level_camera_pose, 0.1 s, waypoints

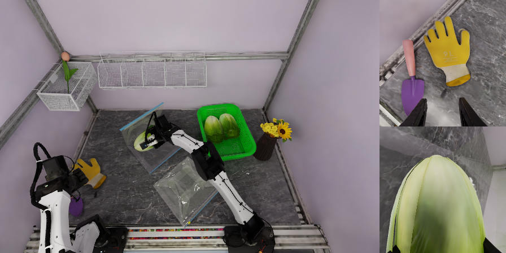R -238 849 608, -71 65 28, -43 -71 56, 68. L -489 745 313, -33 84 43, 74 -6 67, 41. Camera 894, -1 77 63, 100 1 0
R440712402429565528457429556068 L378686328467584543574494567041

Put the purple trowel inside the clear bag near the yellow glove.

R445698397427561530460425553027 L370690322456582537564499577041
